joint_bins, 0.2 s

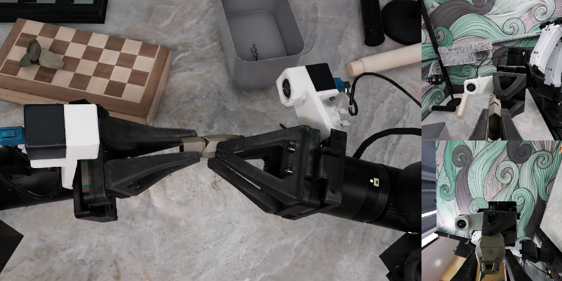R joints 35 71 23 64 -44 95, 206 -21 291, 18 96 20, 15 18 -97, 30. L joints -32 73 29 60 51 -2, 211 16 301, 9 -98 17, -98 -12 -18, 14. Camera 56 2 630, 44 -3 -90, -2 -100 2

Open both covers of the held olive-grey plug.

140 117 121 120 159 124 71 120 119 122 120 104 137 0
